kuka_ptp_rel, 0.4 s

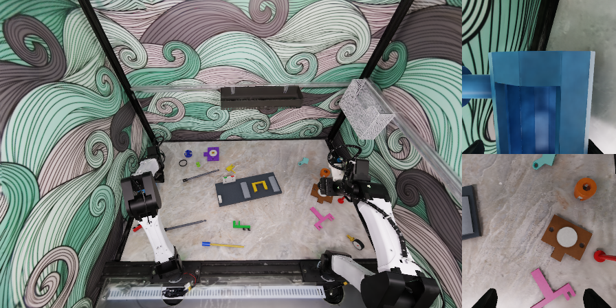R joints -9 64 61 -53 -6 -7, 284 -335 207, 57 1 -82, 0 -100 -1, 70. L joints 17 122 88 -39 -31 9, 417 518 54, 10 56 -82, 26 -81 -52, 80. Camera -114 61 905, 64 1 -77, -1 -100 -2

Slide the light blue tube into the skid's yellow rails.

R: GRIP(69.6)
L: PTP_REL {A1 0.06, A2 -0.26, A3 -0.47, A4 0.38, A5 0.20, A6 0.37}
L: GRIP(79.7)
